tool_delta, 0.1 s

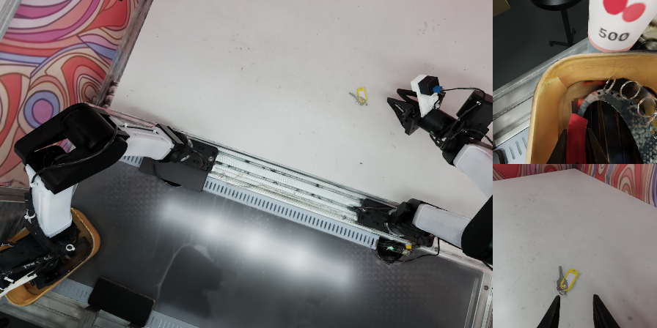R 381 783 298, -56 43 70, 78 0 63, 30. L -503 819 -146, -49 72 -49, -63 9 77, 18. Camera 882, 0 99 16, 100 0 0

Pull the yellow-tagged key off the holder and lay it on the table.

R503500499500500500499 L480507504497495502482
